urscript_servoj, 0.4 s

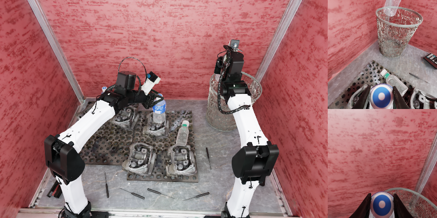R joints 5 108 117 -13 16 0, 571 -300 449, 98 -20 -8, -20 -98 3, 29. L joints -25 106 105 -28 30 11, 446 1 322, 47 -77 -43, -83 -55 6, 29. Camera -134 -41 882, 67 2 -74, 3 -100 0
servoj([0.0871, 1.8831, 2.0338, -0.2274, 0.2710, 0.0084]) # right
rq_move(173) # right
servoj([-0.4336, 1.8529, 1.8400, -0.4862, 0.5150, 0.1954]) # left
rq_move(174) # left

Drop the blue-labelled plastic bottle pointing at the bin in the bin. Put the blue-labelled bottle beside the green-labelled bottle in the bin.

servoj([-0.1171, 1.7778, 1.6817, 0.0669, 0.0181, 0.0086]) # right
rq_move(216) # right
servoj([-0.4359, 1.7962, 1.8112, -0.4363, 0.5630, 0.2218]) # left
rq_move(216) # left
